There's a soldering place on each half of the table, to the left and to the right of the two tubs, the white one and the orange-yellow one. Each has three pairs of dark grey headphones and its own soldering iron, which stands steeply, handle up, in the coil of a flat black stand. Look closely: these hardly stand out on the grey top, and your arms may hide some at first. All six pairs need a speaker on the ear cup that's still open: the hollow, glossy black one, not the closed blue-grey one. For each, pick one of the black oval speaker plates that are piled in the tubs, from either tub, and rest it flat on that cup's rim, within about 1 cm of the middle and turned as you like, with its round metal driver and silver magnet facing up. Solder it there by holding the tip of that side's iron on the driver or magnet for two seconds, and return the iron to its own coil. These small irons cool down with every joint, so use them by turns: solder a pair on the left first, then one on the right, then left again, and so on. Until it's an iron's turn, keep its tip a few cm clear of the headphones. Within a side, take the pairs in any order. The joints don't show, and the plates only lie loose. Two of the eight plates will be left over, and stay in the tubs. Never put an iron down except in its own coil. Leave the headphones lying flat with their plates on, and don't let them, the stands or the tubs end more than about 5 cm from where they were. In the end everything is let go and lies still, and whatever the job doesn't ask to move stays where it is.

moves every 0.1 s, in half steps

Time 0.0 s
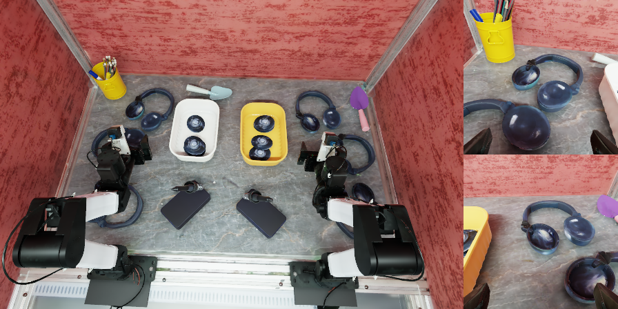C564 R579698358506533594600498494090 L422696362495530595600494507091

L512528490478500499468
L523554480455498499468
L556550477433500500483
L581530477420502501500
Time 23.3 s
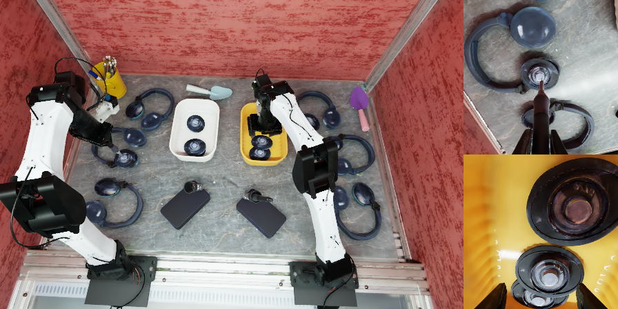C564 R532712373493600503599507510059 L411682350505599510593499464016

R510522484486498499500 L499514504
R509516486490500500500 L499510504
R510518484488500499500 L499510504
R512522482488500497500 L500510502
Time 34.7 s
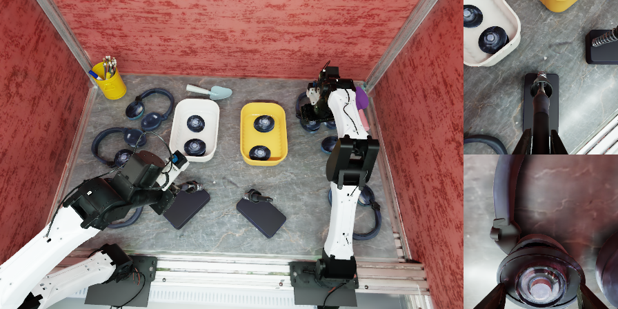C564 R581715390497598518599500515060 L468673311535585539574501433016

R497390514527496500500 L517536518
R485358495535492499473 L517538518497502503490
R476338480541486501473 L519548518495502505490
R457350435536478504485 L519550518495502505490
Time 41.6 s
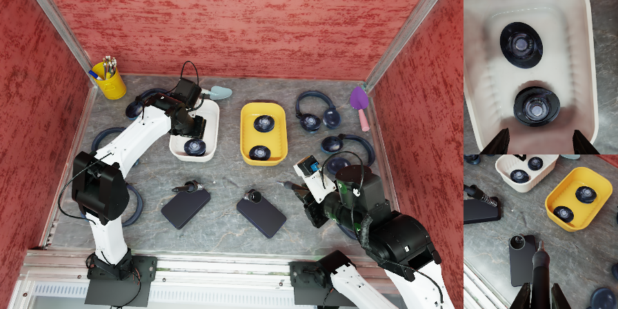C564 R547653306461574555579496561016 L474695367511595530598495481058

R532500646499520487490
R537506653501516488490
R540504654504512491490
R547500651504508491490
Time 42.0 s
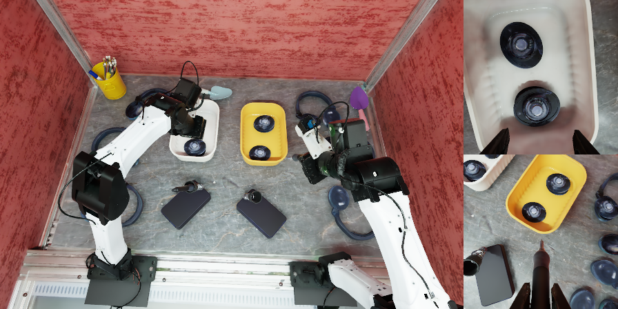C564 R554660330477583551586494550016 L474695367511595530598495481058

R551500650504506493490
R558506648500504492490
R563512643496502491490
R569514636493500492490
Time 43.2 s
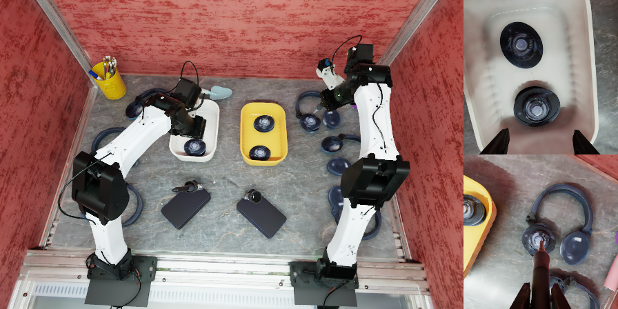C564 R582677385490591540590491543016 L474695367511595530598495481058

R499504494495496503490
R499498494
R500498492
R500498492
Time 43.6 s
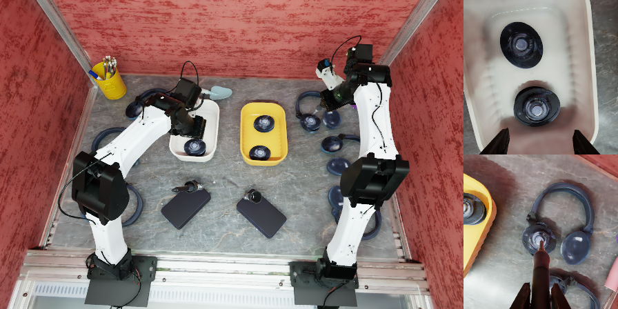C564 R582677385490592539590491543016 L474695367511595530598495481058

R499498494
R499498496
hold
hold
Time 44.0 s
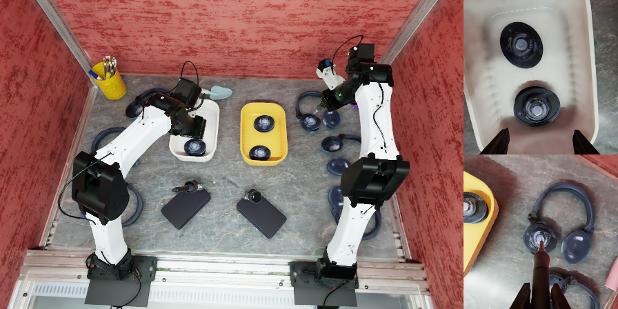C564 R582676384489592538589492544016 L474695367511595530598495481058

R500504498
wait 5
R500504500 L500512498498500502500
R500508500498500500490 L500522498495500503500
R500516502 L499548494489500506500
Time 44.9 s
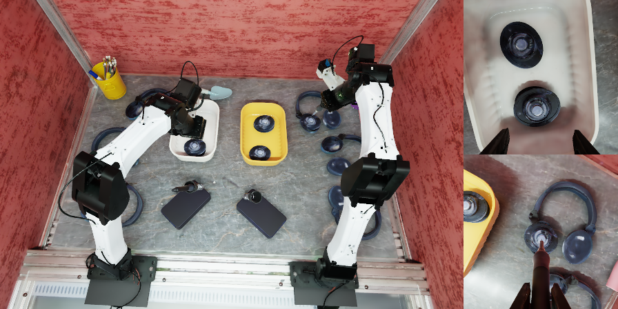C564 R582677384488592538589493545016 L474696367510595530598495481058

R500524502494500501490 L498574491483500511500
R501532504492500500490 L496586489479500512500
R501536504492500500490 L497586487479500512500
R499530504494500501490 L496564489484500509500
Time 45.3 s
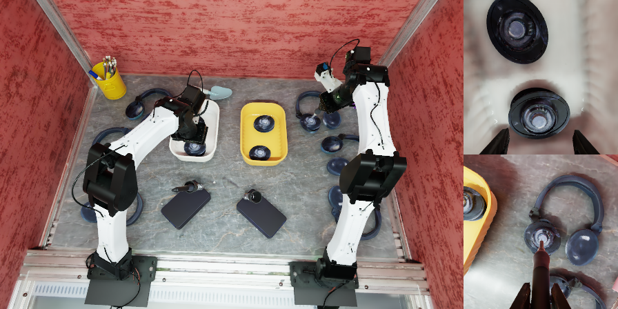C564 R582682385488593534589495545016 L473708366506598520598498481058

R500518502496500501490 L498542491490500506500
R500512500 L499520494495500503500
R500514502 L499510494
R500514502 L499510494
R500514502 L499510494
R500514502 L499510494
R500514500 L499510494
R500514500 L499510494
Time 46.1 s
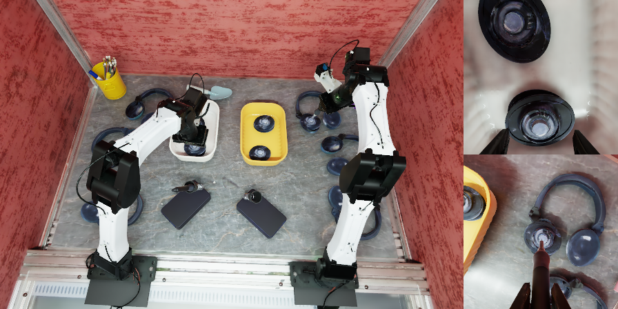C564 R582682385488593534589496545016 L473710366505598518598499481058

R500512500 L499510494
R498512500 L497510495
R498512500 L497508495
R498512498 L497506495
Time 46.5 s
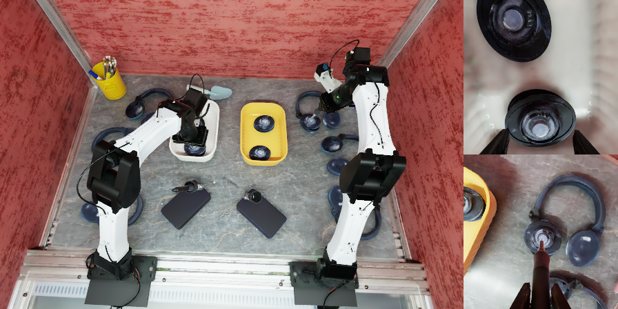C564 R582682385487593534589496545016 L473711365504598518598499481058

R498512498 L498504498
R500512498
R500512498
R500510498
R498510498
R500510498
R500510498 L498502500
R501510496 L498506498498500502500
R500510498 L499514496495502503500
R501510496 L499522496493502503500
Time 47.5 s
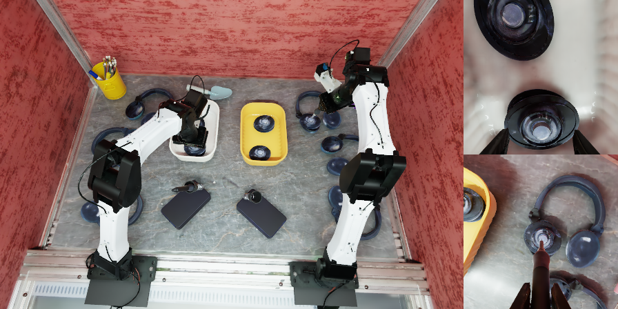C564 R582682385487593534589496545016 L472713365503599517598500482058

R503510497 L499526494493500505500
R501510496 L499524496493500505500
R501510496 L499516496
R501510496 L500516498
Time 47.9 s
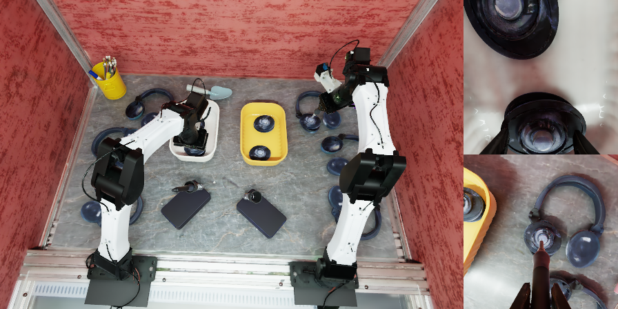C564 R582682385487593534589496545016 L472716364502599514598501482058

R501510496 L500514498
R501510496 L501516496
R501504496 L501516496
R501500496 L501516496
R501482494502500498490 L501516496495502503467
R500462490507500497490 L501516496495502503467
R499432487515500497490 L499516494493502503481
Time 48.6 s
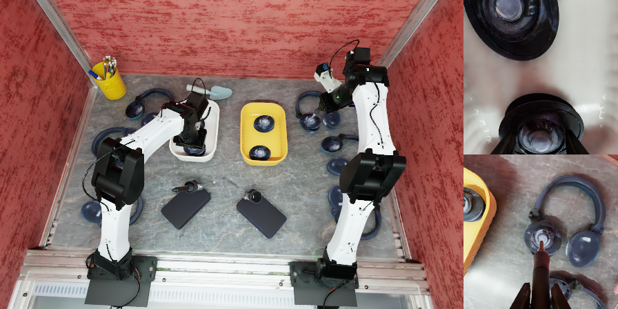C564 R582682385487593534589496545016 L472716365501599514598501482044

R498402483523500497490 L498516491493502503482
R491376467529498498490 L497506487493502503482
R483352453535496499490 L493498484491502504490
R467340425540492503490 L492468482489502506490
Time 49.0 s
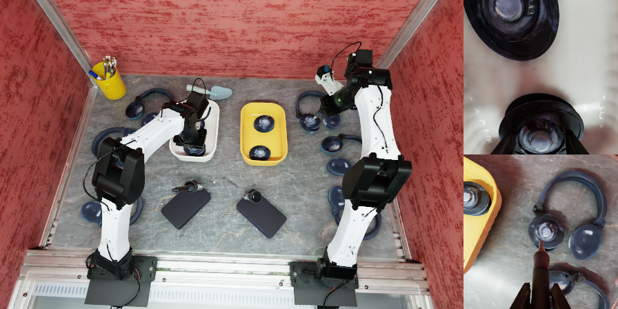C564 R581680381487593534589496545016 L472716365501599513598501482044

R451338405543488507490 L488438479487502505490
R433358373538482512490 L486392487491502504490
R422374360535478516490 L489350502500504500490
R418390351531478517490 L487336540517508496490
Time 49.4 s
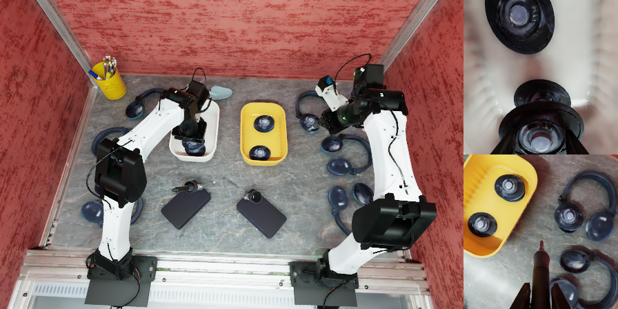C564 R573667358480589541586496550016 L473703366500599512598502481044

R416398349531478517490 L480348563526512493490
R418402347529480518490 L449386585532514495490
R421408344527480518490 L425416602538516496490
R426412343524484520490 L390450595533520501490
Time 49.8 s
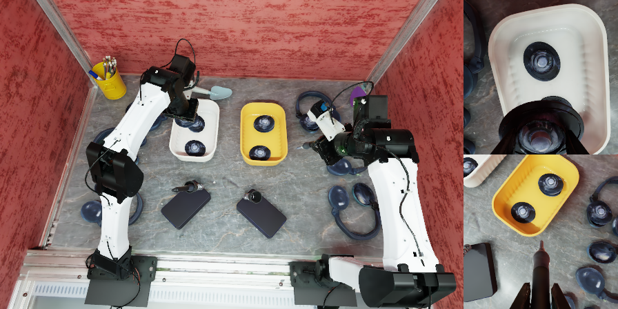C564 R561659335470584545581497559016 L465688379504597525598502478044

R427422337522486521490 L376464592533524501490
R430434340522490521490 L361478574528526504490
R434444342522492521490 L355490557522528505490
R440462360520494521490 L353484548520528504490
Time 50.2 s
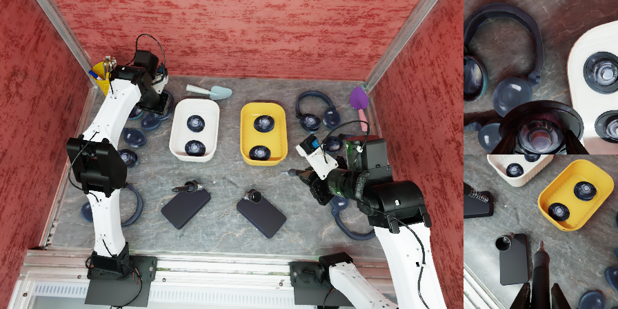C564 R548654310458577547573499568016 L440694389501596529596507473044

R450476381521500519490 L354472550522530503490
R460498418515502516490 L367478549520528502490
R467504452515504516490 L377494547516526501490
R481502494514510513490 L413502543514522501490
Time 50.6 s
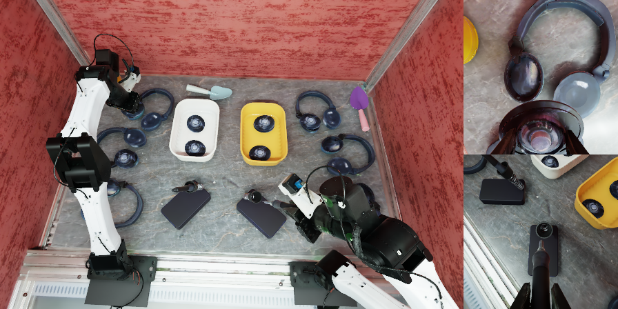C564 R539661294452577541565500576016 L415698394500595531594510468044

R487496514514510513490 L439498538513518499490
R494474517517510516490 L471482529515514497490
R497462512517508516490 L495470525515512495490
R500452508517506514490 L506460520515510495490
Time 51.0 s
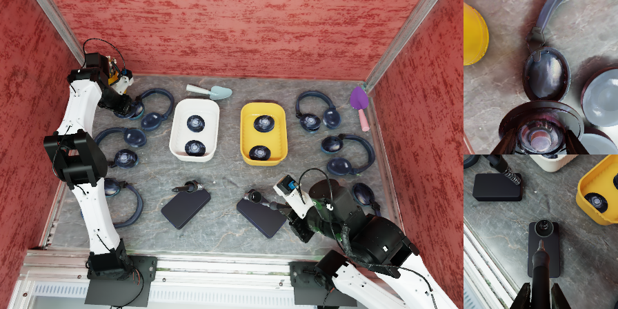C564 R538665295454578542567501574016 L408702395500596530593511465044

R501452506517504514490 L508460518515508495490
R499452504517504514490 L508460518515506495490
R499450504519504514490 L508460518515506495490
R501450504519504516490 L507460516513506495490
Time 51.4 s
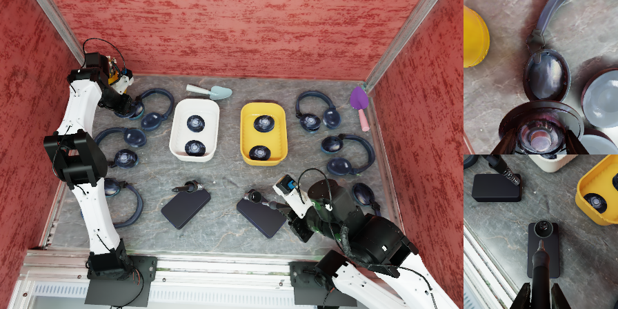C564 R538665295454578542568500574016 L408702396500595530593511464044

R501454504515504514490 L507462514513506495490
R501462504512502511490 L507462514511506496490
R499474504509502508490 L506464511511504498490
R499490504 L502464509510502500490
